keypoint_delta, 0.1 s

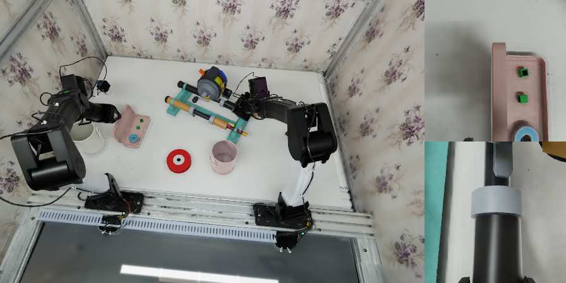R 119 776 615, -40 74 54, 44 -36 82, 35. L -366 726 526, 26 85 46, 96 -19 -20, 32. Camera 839, 2 87 50, 100 -2 0

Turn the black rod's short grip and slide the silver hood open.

R503502497506500504501504494 L500500500496501501504499499
